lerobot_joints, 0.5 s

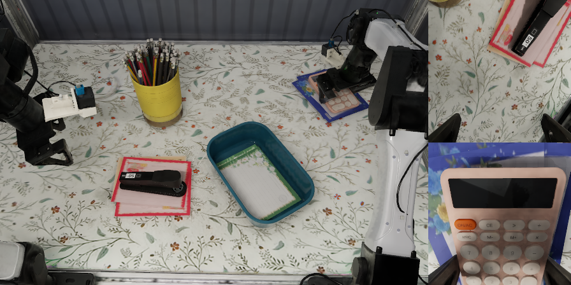R joints -7 144 124 -62 -4 -28, 515 -354 20, 14 6 -99, 37 -93 -1, 88. L joints 3 80 68 -72 14 68, 251 278 159, 10 -23 -97, -91 -42 0, 88. Camera -129 -41 704, 57 3 -82, 2 -100 -2
{"right_j1.pos": -7.4, "right_j2.pos": 143.8, "right_j3.pos": 124.3, "right_j4.pos": -62.2, "right_j5.pos": -4.4, "right_j6.pos": -28.3, "right_grip.pos": 99, "left_j1.pos": 2.8, "left_j2.pos": 79.8, "left_j3.pos": 67.6, "left_j4.pos": -72.1, "left_j5.pos": 13.6, "left_j6.pos": 67.5, "left_grip.pos": 99}

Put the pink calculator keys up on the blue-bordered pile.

{"right_j1.pos": -7.5, "right_j2.pos": 143.0, "right_j3.pos": 139.8, "right_j4.pos": -76.9, "right_j5.pos": -4.5, "right_j6.pos": -28.3, "right_grip.pos": 100, "left_j1.pos": 2.8, "left_j2.pos": 79.8, "left_j3.pos": 67.6, "left_j4.pos": -72.1, "left_j5.pos": 13.6, "left_j6.pos": 67.5, "left_grip.pos": 100}
